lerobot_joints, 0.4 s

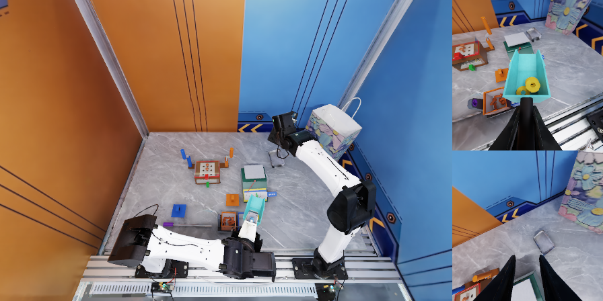R joints 22 104 98 -39 23 39, 483 -180 262, 76 -12 -64, -34 -91 -23, 35. L joints -95 89 61 -41 -52 -65, 107 -28 162, 77 -27 -57, -33 -94 0, 18. Camera -124 54 879, 64 1 -76, 1 -100 0
{"right_j1.pos": 22.5, "right_j2.pos": 103.8, "right_j3.pos": 97.9, "right_j4.pos": -38.9, "right_j5.pos": 23.2, "right_j6.pos": 38.8, "right_grip.pos": 39, "left_j1.pos": -94.6, "left_j2.pos": 89.0, "left_j3.pos": 61.3, "left_j4.pos": -40.8, "left_j5.pos": -52.1, "left_j6.pos": -64.6, "left_grip.pos": 19}

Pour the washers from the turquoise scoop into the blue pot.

{"right_j1.pos": 22.5, "right_j2.pos": 103.8, "right_j3.pos": 97.9, "right_j4.pos": -38.9, "right_j5.pos": 23.3, "right_j6.pos": 38.8, "right_grip.pos": 39, "left_j1.pos": -113.7, "left_j2.pos": 94.6, "left_j3.pos": 62.3, "left_j4.pos": -67.0, "left_j5.pos": -55.2, "left_j6.pos": -102.4, "left_grip.pos": 0}
